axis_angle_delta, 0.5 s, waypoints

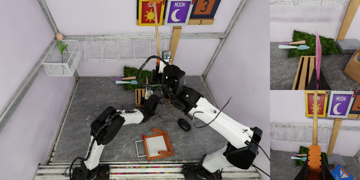R 385 -62 456, 100 6 -7, 6 -100 2, 21. L 448 -27 157, 97 -1 -25, -1 -100 0, 3. Camera -117 64 877, 63 -1 -77, -1 -100 0

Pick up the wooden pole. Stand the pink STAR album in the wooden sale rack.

right gripper: 0.0
left position: 1.1 0.2 -1.3; rotation: 0.52 0.24 0.82 0.4; gripper: 0.0
